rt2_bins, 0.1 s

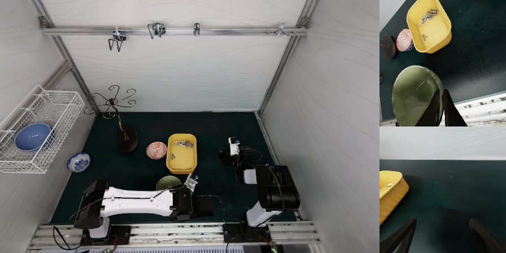R 388 -267 65, 84 29 -45, 26 -96 -13, 94. L 129 -17 142, 60 7 -80, -39 -84 -36, 6. Camera -136 -46 883, 65 -2 -76, -2 -100 1

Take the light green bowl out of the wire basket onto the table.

0 128 128 128 128 128 128 0 127 126 127 128 128 128 255
